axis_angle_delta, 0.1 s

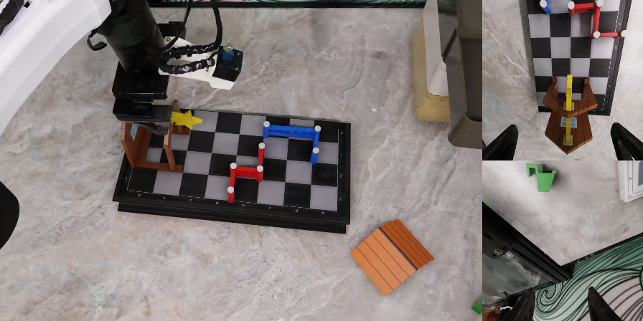R 137 -425 138, -15 -22 -96, 83 -56 -1, 51. L 391 100 180, 9 -13 -99, -99 9 -10, 92. Camera -24 -11 731, 50 1 -87, 1 -100 -1

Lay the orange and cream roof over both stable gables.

right position: 0.0 0.0 0.0; gripper: 5.2
left position: -1.5 -2.5 2.2; rotation: -0.67 -0.55 0.51 6.0; gripper: 9.2
